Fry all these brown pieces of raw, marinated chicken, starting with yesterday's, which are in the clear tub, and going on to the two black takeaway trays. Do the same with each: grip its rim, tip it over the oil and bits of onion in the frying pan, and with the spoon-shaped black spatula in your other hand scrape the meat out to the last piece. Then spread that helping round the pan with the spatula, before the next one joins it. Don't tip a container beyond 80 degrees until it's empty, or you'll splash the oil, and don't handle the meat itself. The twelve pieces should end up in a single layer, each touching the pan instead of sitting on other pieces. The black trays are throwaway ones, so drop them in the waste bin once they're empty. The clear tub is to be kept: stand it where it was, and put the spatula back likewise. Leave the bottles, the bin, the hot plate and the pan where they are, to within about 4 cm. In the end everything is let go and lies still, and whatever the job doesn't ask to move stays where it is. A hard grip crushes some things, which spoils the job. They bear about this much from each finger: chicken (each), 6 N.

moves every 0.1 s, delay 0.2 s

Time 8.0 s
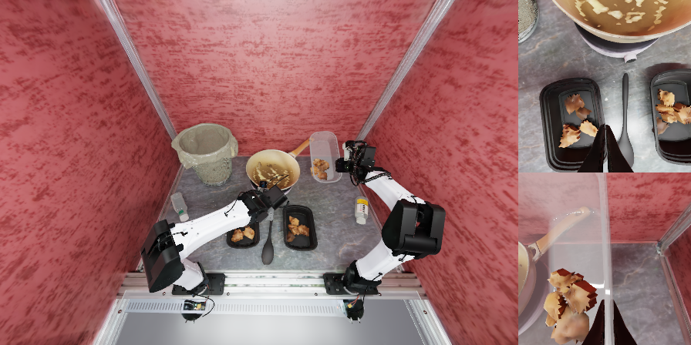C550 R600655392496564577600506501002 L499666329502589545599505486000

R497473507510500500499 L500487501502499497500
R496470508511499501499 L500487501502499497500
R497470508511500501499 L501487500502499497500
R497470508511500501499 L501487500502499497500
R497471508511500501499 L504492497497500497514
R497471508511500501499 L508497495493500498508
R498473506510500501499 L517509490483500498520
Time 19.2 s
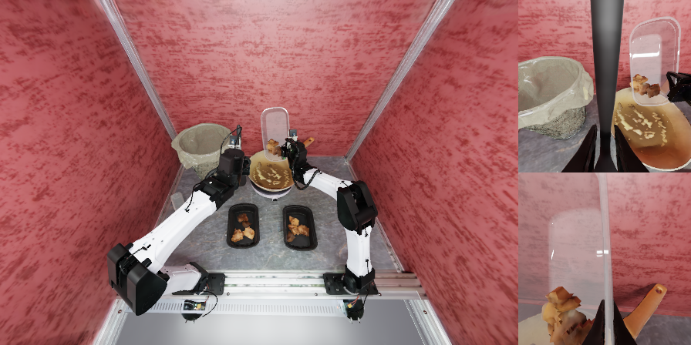C550 R535633419500505600600491501002 L475616370505532594600501495018

L500503500
L500503500
L500503500
R499502500503500499499 L505498507502500499490
R499504500505500498499 L510492513505501497490
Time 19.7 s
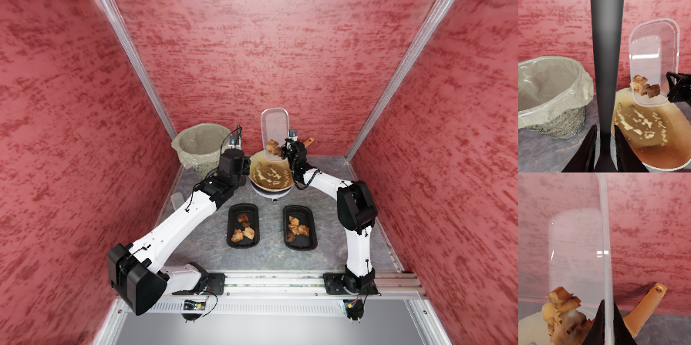C550 R535634419500506600600490501002 L475617370505533594600501495018

R498506500507500498499 L523479529513503492490
R498509499508499497499 L534464542521505488490
R498513499509500497499 L542450552527506484490
R498516500509500496499 L546441555531507481490
R498518501508500496499 L544438555532507481490
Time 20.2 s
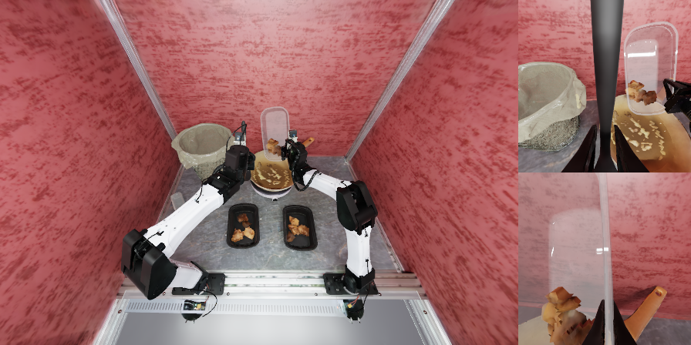C550 R535632418499499600600490501002 L484615382509524597600496492018

R497521502506500496499 L541439553533507481490
R498524503504500496499 L536453554530505483490
R498526503502501496499 L530466556528504486490
R498526503500501496499 L522484558524502490490
R498526503499501496499 L516496558520500493490
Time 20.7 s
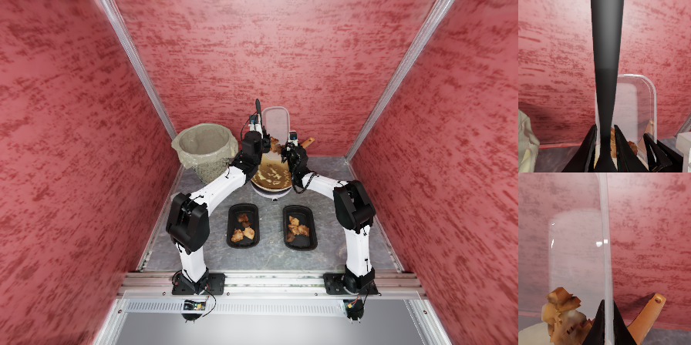C550 R535630418499489599599490500002 L502602410516488598597482482018

R498526503499501496499 L509500545515500495490
R499526503498501496499 L505498533512500496490
R499524503498500497499 L501495521509501497490
R496516501498498498499 L497492518508501497490
R494506499499497499499 L494501511503501498490
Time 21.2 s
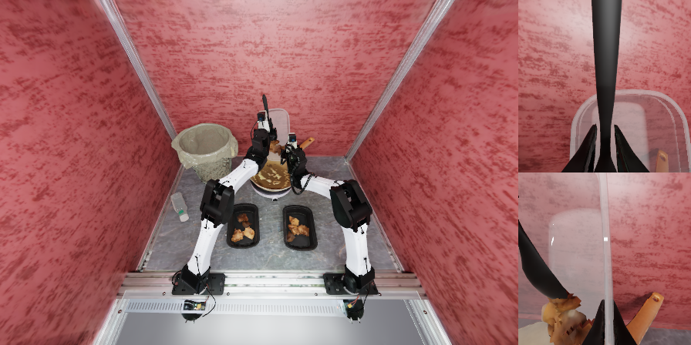C550 R536635418502489599599488496002 L508608426516477596596481480018

R494500499500497500499 L495512506498502499490
R497497500 L500525502493503500490
R498496500 L502535501490504501490
R498496500 L503536499489504501490
R498492499 L504534497489504501490
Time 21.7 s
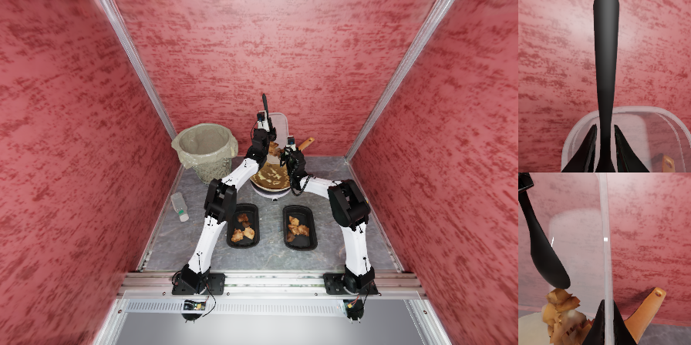C550 R535639418500492600599485498002 L507613430516479596596481480018

R499489499503499502499 L504530494490504501490
R499488499503499502499 L504529493491503501490
R500488499503499502499 L503527492492502501490
R500488499503500502499 L502524492494501500490
R501488499503500502499 L501522491495501500490
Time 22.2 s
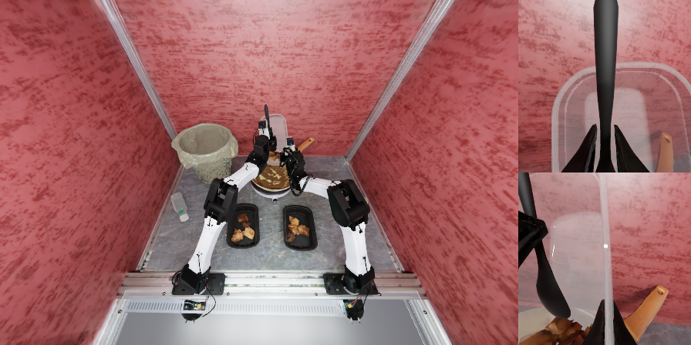C550 R534640418499493600599484500002 L510626429520489597595480478018

R502488499503501502499 L501523491496501500490
R502489499503501502499 L496515486493501501490
R503489499503501502499 L493506480490501502490
R504489499503502502499 L490499472489501503490
R509489501503503502499 L491497467489502503490
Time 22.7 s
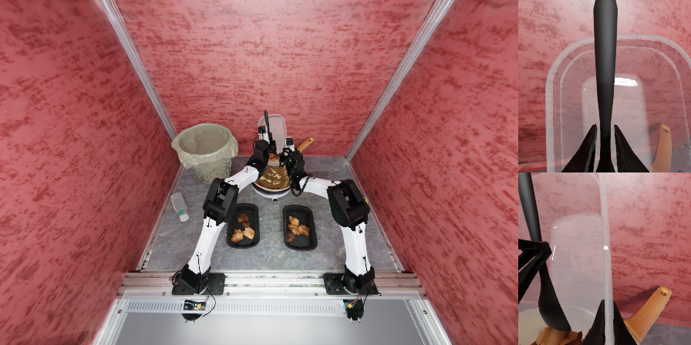C550 R532640418496493600599485503002 L508630426520492598595478479018

R511490501503504501499 L492498464490503502490
R512492502502504501499 L495501462490503502490
R512495502501504500499 L496502461491503502490
R511497502500504500499 L495503460491503502490
R509498502499503499499 L483491459490502503490
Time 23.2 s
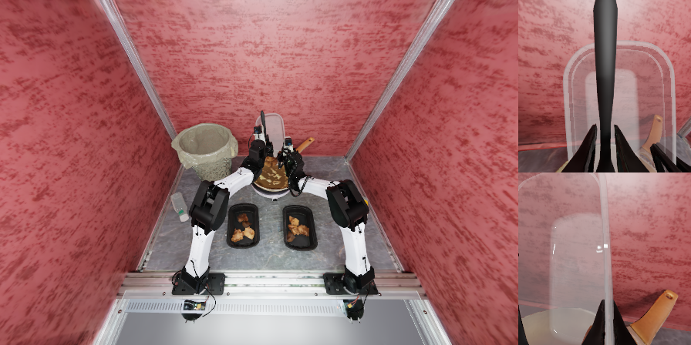C550 R532638417496490599599487503002 L504625412522500598595478479018

R503500501 L470480458490500504490
R494509500496499497499 L458472450490497506490
R489523501493497495499 L452468440491495508490
R489533503490497494499 L446481434488492512490
R491534504490498494499 L444498434485490516490
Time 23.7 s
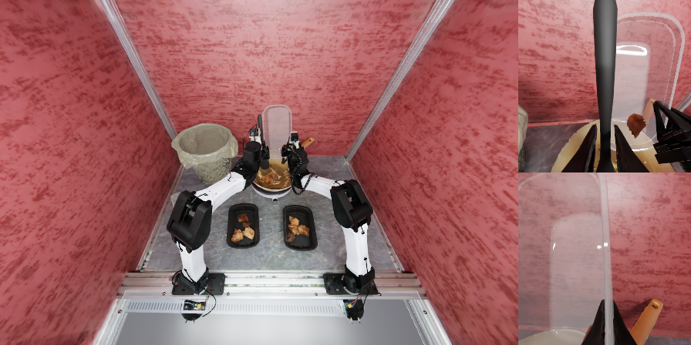C550 R537628417502481598600492496002 L496619396522513597596482480018

R491533503491498494499 L449514442484489518490
R492529503492498495499 L456523449483490518490
R493525502494498496499 L467525464486492515490
R495522502495499497499 L477523473489494512490
R498518502497499498499 L486518483492496508490
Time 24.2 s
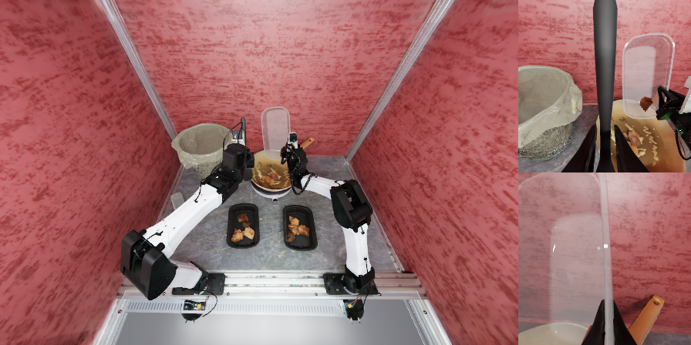C550 R535632418500487599599489498002 L478614375508528596600496493018

R500512501 L491514489495497505490
R501505500 L493509492497498503490
R502498500 L495505493
R502495500 L496503493
R502495500 L496502494
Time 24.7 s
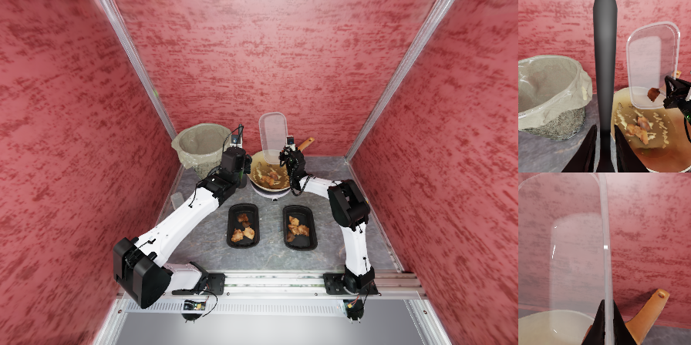C550 R534638418498491600599486500002 L476618372505534594600501495018

R502495500 L496501495
R502495500 L497500497
R501495499 L498501498
R501496499
R501496499
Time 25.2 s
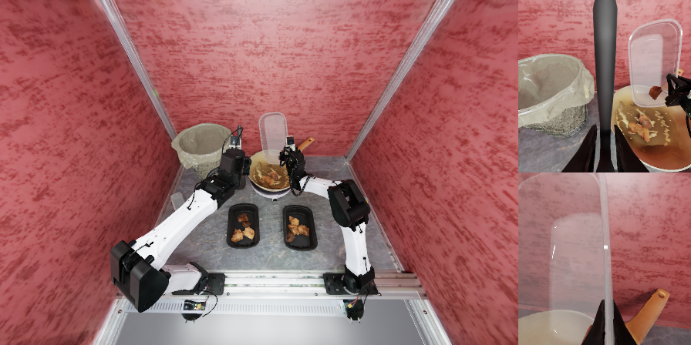C550 R534638418498491600599486500002 L475618371503534594600502496018

R501496499
R500497499
hold
hold
hold
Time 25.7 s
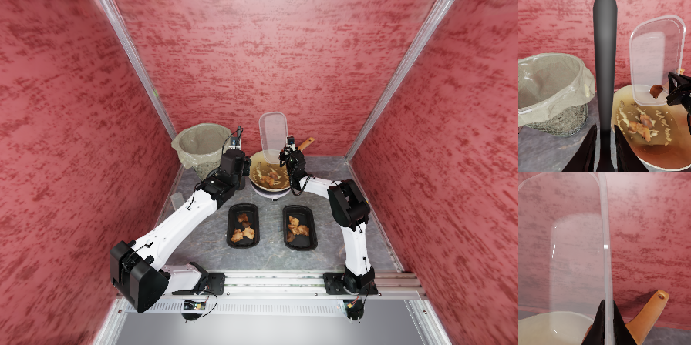C550 R534637418498490599599487500002 L475619371503535594600502496018

L504497505503501497490
L508495510506501495490
L517489521514502489490
L525483532521503483490
L532481541525504479490
L536478544528505476490
L536471543531506474490
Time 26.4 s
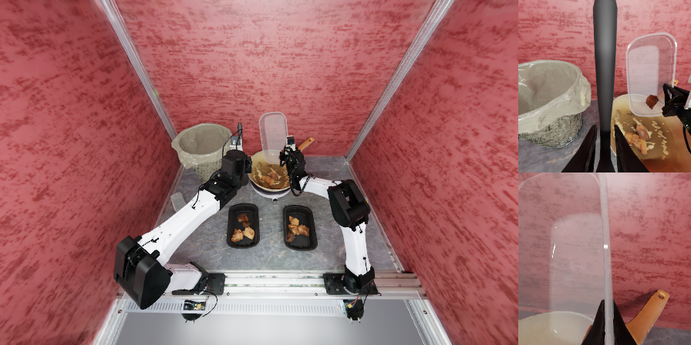C550 R534637418498490599599487500002 L479618377506522597600494495018

L535465541533506472490
L534464542532506472490
L534461544531506473490
L534463549527506475490
L533469552523505478490
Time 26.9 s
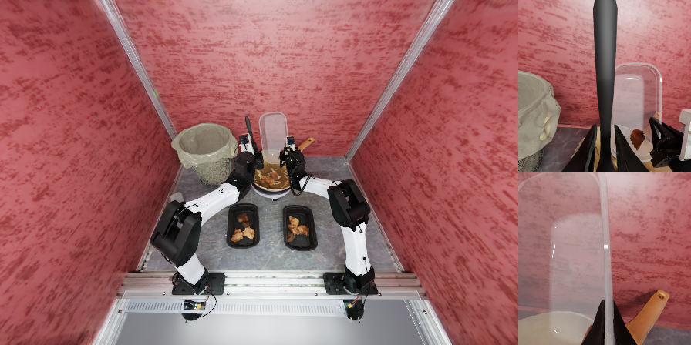C550 R534637418498490599599487500002 L492618396510492599596473488018

L532483556516505482490
L532497560510505486490
L526507552505505490490
L521513544502505494490
L513518534499504498490
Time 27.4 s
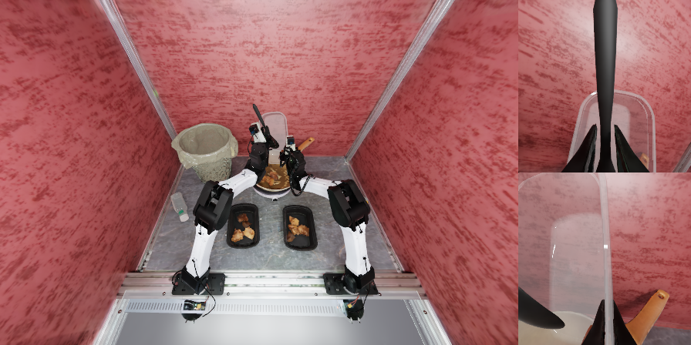C550 R534637418498490599599487500002 L506612418508470595588457479018

L508518529499503499490
L505526517498504500490
L504533506498504500490
R498499500 L502542500498505500490
R498499500 L502547497498506500490
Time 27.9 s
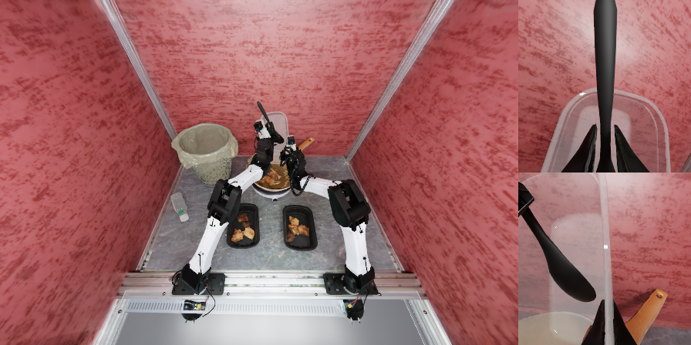C550 R535637418500490599599487499002 L509615425509468594586454476018

R497498500 L503538495501507499490
R497498500 L504525494504508498490
R497498500 L505515493506508498490
R498498500 L506516494506509499490
R498498500 L502512491498512499490
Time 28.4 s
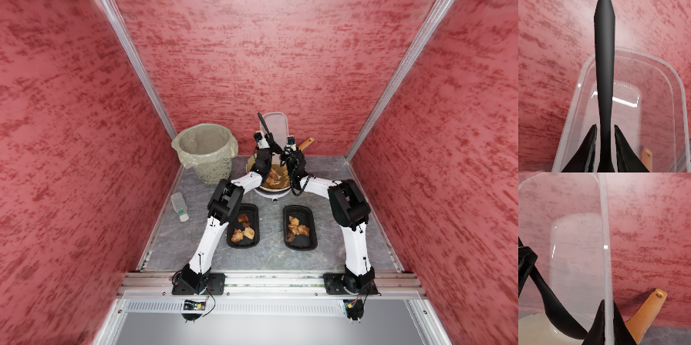C550 R535638418500490600599486499002 L509628423513471595585454475018

R498497500 L498508489491515499490
R498496499 L495506483487514499490
R500491499503500502499 L496500478487512498490
R502491500503501502499 L496500474488510497490
R503494500 L496501472489509497490
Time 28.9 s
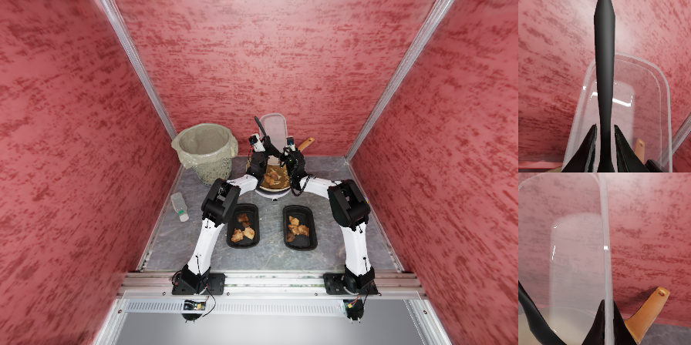C550 R534638418498491600599486501002 L504629416519477595581449471018

R503496500 L492498472490507498490
R503497501 L489495472491505500490
R502499501 L480482471491502508490
R502502501 L470469470492499515490
R502505502497501498499 L465464465492498521490
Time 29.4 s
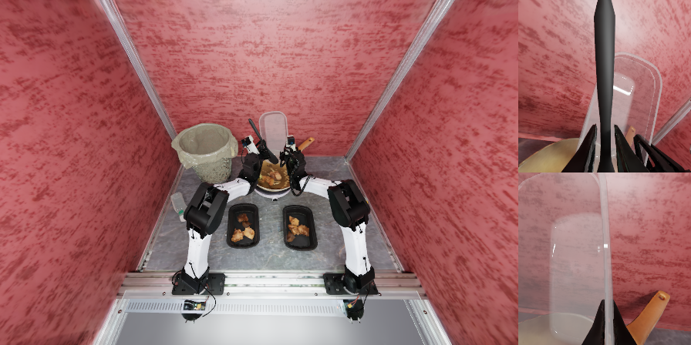C550 R534636418498487599599488500002 L499628406522488597581446475018

R501505502497501498499 L464468460491497525490
R501505502497501498499 L465489458486496528490
R500505501497501498499 L468510457480494532490
R501506501497501498499 L470524458477494533490
R501505500 L470528458476493533490
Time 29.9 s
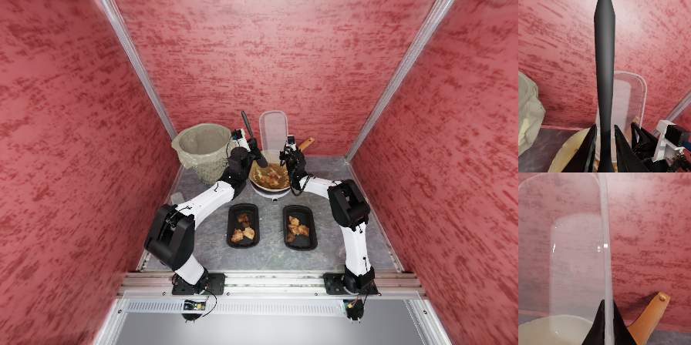C550 R534636418498488599599488500002 L486611388519501598592466482018

R501502500 L475526462478494529490
L479524467481495526490
L483519477485496520490
L486512485489497515490
L491503492494498509490
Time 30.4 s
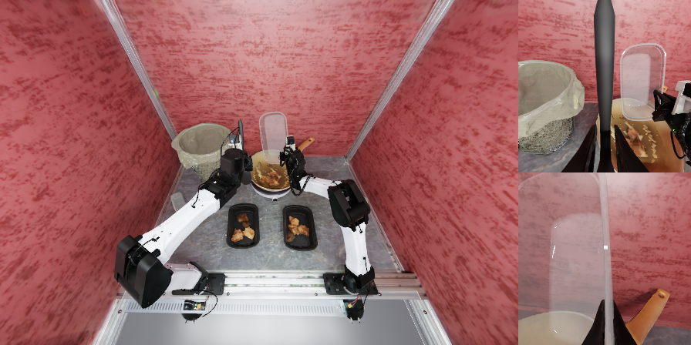C550 R534637418499491600599487500002 L477617373508528596600494494018

L495496496498499504490
L498492499
L499489500
L499489500
L500489500
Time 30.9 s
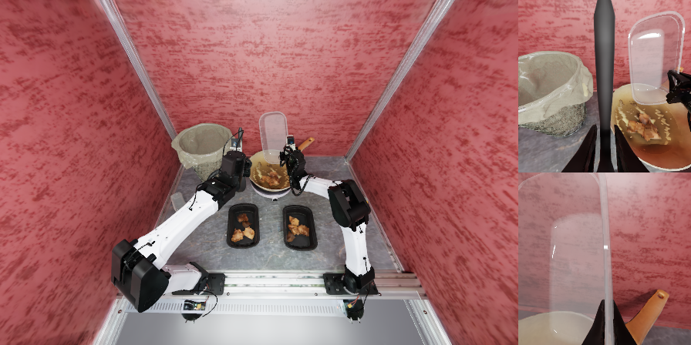C550 R534637418499490600599486500002 L475621371504535594600502495018

L500489500
L500492500
L500496500
hold
hold
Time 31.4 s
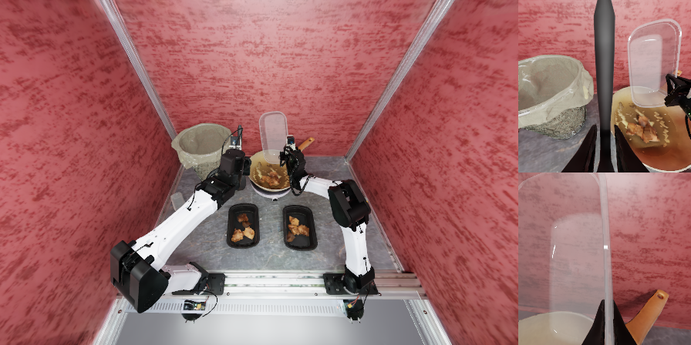C550 R534637418499490600599486500002 L475618371504533594600501495018

hold
R507494495496500501499
R514487490492500503499
R532475479484501506499 L509500509502501500490
R548470472476502508499 L517500518505501500490
R564483470471504509499 L537499537512503499490
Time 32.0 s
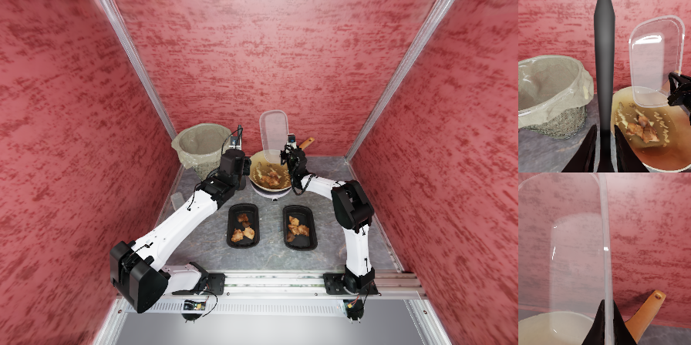C550 R538627414500495600599489500002 L476617371504532594600501495018

R570503470468504510499 L554501555518504498490
R571535474466503509499 L563504565521506497490
R570558478465502508499 L563502567523506496490
R571568478466501509499 L557503565522507495490
R571569475468501509499 L553504563520508494490
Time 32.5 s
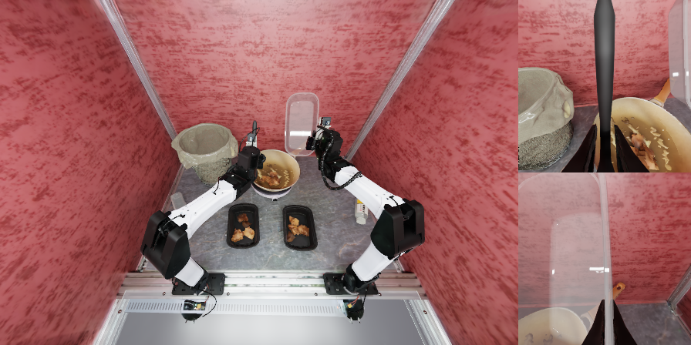C550 R567613404508515599600499492002 L494624390509521597599505490018

R570562473471501511499 L547516557515509494490
R568554472473501511499 L541529553511509495490
R563553474474500512499 L528538538507508497490
R558555477474499513499 L519541525505507498490
R548559484474497513499 L508539513504505498490
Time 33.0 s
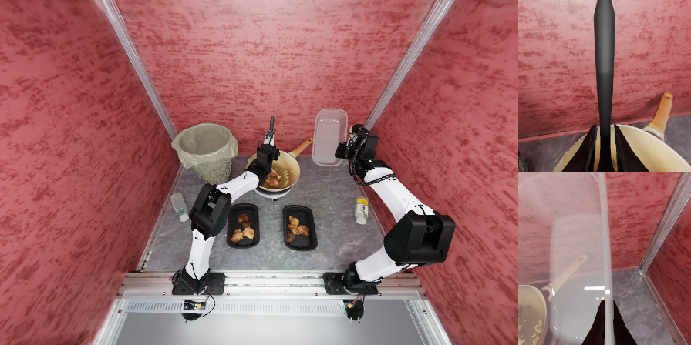C550 R602628395515544589598505481002 L512635412517507598598503483018

R540565493474495513499 L502534508505503497490
R529584501471493513499 L501524492504506497490
R521599503467492514499 L502521477503509498490
R511608505466491515499 L504516465501512499490
R504609507466490515499 L506506458500513499490
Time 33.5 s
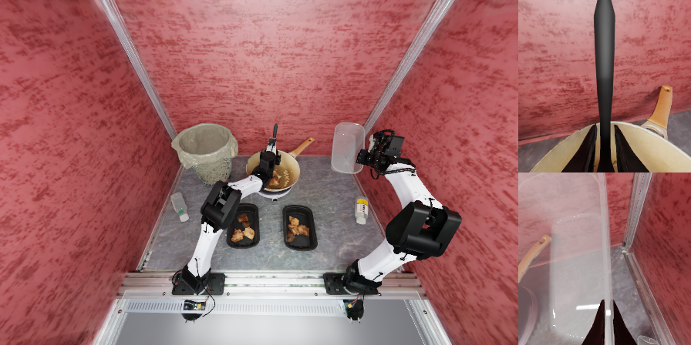C550 R624644392512566575597510476002 L515646412522504598598502478018

R499600503471491514499 L509508455499514500490
R495592499475492513499 L513507453499516500490
R492576491482494511499 L515507451500517500490
R492562490487496509499 L515507451499517500490
R492551489491497507499 L518507462499517499490
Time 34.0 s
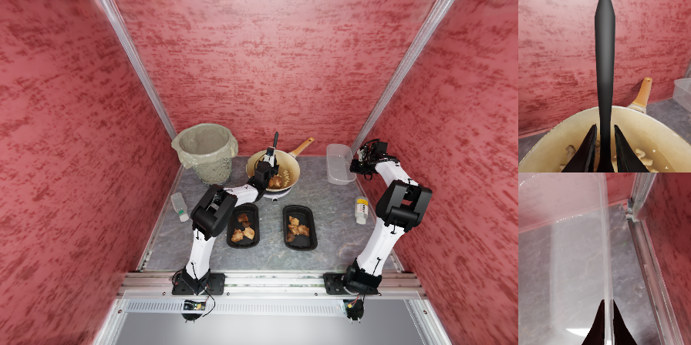C550 R627674397501584554597512479002 L515646397534503594594502466018

R492550490492497507499 L522507474499518499490
R492548488492497507499 L524506495499515499490
R492543489491497508499 L525506509499512499490
R492539489492498508525 L519506525499503499490
R492537488491498508525 L511512536498495500490
